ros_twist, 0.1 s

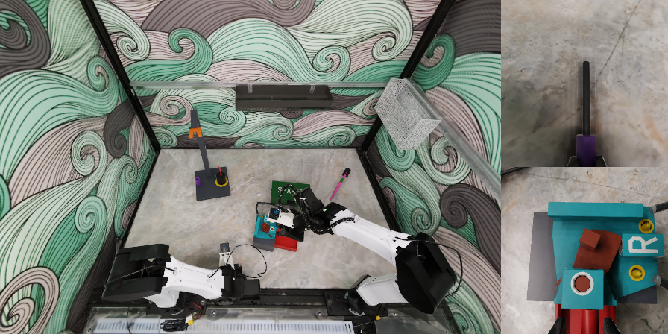R 224 -61 93, 10 57 -81, 98 -19 -1, 27. L 113 137 14, 61 7 -79, 13 -99 1, 13. Camera -123 49 879, 64 1 -77, 0 -100 0

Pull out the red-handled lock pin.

right_twist: {linear: {x: -0.001, y: -0.001, z: -0.003}, angular: {x: 0.02, y: -0.03, z: 0.00}}
right_gripper: {position: 0.026}
left_twist: {linear: {x: 0.000, y: 0.000, z: 0.000}, angular: {x: 0.00, y: 0.00, z: 0.00}}
left_gripper: {position: 0.004}
